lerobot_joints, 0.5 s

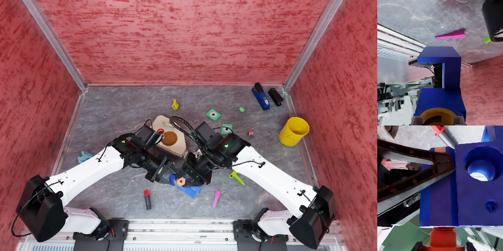R joints 46 80 72 -60 -42 77, 131 -10 224, -29 65 -70, -47 -73 -49, 31. L joints -38 83 59 -46 49 -103, 155 20 165, -29 -72 -63, 85 -50 17, 36. Camera -83 -38 924, 52 1 -85, 1 -100 -1
{"right_j1.pos": 45.9, "right_j2.pos": 80.5, "right_j3.pos": 72.4, "right_j4.pos": -60.2, "right_j5.pos": -42.1, "right_j6.pos": 76.6, "right_grip.pos": 33, "left_j1.pos": -38.0, "left_j2.pos": 83.4, "left_j3.pos": 58.8, "left_j4.pos": -45.7, "left_j5.pos": 48.7, "left_j6.pos": -102.6, "left_grip.pos": 38}

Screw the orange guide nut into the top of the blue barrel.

{"right_j1.pos": 45.7, "right_j2.pos": 79.2, "right_j3.pos": 71.6, "right_j4.pos": -59.3, "right_j5.pos": -41.7, "right_j6.pos": 77.1, "right_grip.pos": 0, "left_j1.pos": -38.0, "left_j2.pos": 83.4, "left_j3.pos": 59.2, "left_j4.pos": -45.6, "left_j5.pos": 48.7, "left_j6.pos": -102.7, "left_grip.pos": 0}
